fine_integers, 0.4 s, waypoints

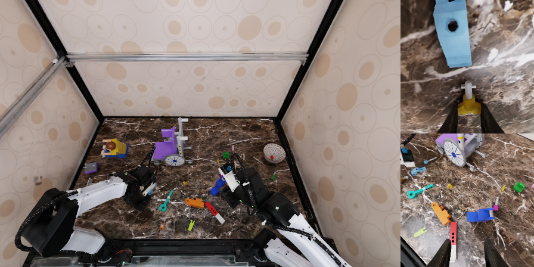R 191 -162 198, 56 43 -71, 61 -79 0, 41. L 180 202 17, -1 0 -100, -44 -90 0, 27. Camera -109 -58 888, 64 -1 -77, 0 -100 1
19101,-16181,19822,-25489,-8643,-10542,4129,18014,20156,1704,30599,-7105,-125,2686

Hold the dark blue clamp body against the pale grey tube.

19072,-16179,19800,-25489,-8649,-10519,4022,21280,22837,6093,29288,-11326,-43,2116
